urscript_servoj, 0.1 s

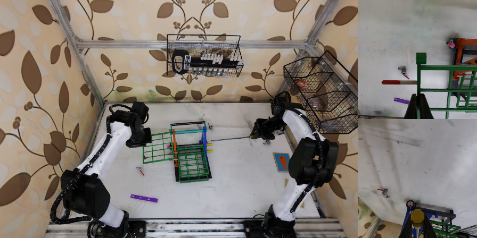R joints -9 108 93 -69 -21 74, 382 -300 137, 15 35 -92, -98 -10 -19, 13. L joints -16 88 83 -72 -2 -24, 308 225 195, 24 -3 -97, 13 -99 6, 4. Camera -130 63 898, 63 0 -77, 0 -100 0
servoj([-0.1575, 1.8903, 1.6235, -1.2018, -0.3705, 1.2912]) # right
rq_move(219) # right
servoj([-0.2831, 1.5360, 1.4567, -1.2641, -0.0387, -0.4122]) # left
rq_move(245) # left

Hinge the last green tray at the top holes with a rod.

servoj([-0.1545, 1.8725, 1.6065, -1.1607, -0.3878, 1.2960]) # right
rq_move(255) # right
servoj([-0.4991, 1.5709, 1.6018, -1.3468, -0.1031, -0.7172]) # left
rq_move(255) # left
